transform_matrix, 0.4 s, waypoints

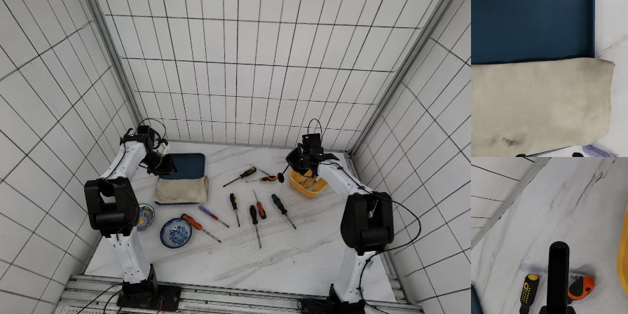R 523 -184 150, 62 26 -74, -43 -68 -60, 8. L 428 323 143, 28 -31 -91, 7 -94 34, 29. Camera -107 21 857, 67 4 -74, 8 -100 2
right matrix: 0.655 -0.430 0.621 0.523 -0.689 -0.678 0.256 -0.184 0.311 -0.596 -0.741 0.150; gripper: 0.008
left matrix: 0.958 0.075 0.277 0.428 0.161 -0.938 -0.306 0.323 0.237 0.338 -0.911 0.143; gripper: 0.029

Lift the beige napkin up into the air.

right matrix: 0.636 -0.591 0.495 0.546 -0.618 -0.775 -0.132 -0.286 0.462 -0.222 -0.859 0.136; gripper: 0.000
left matrix: 0.979 0.098 0.179 0.422 0.081 -0.992 0.098 0.406 0.187 -0.081 -0.979 0.118; gripper: 0.030
